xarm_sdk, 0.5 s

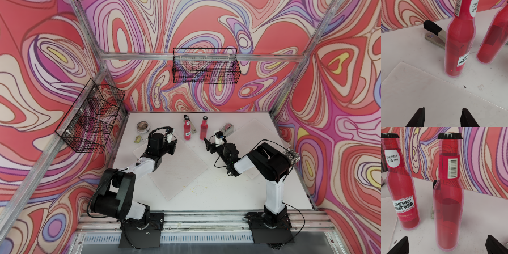R 423 -49 117, 89 46 -7, 46 -89 0, 78. L 389 176 130, 79 -37 -49, -42 -91 0, 36. Camera -130 82 883, 64 -1 -77, -1 -100 1
right.set_servo_cartesian([423.4, -48.6, 116.8, 179.7, -85.9, 27.8])
right.set_gripper_position(709)
left.set_servo_cartesian([388.7, 175.8, 129.7, 179.6, -60.8, -24.7])
left.set_gripper_position(324)

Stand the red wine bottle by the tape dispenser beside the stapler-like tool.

finish()
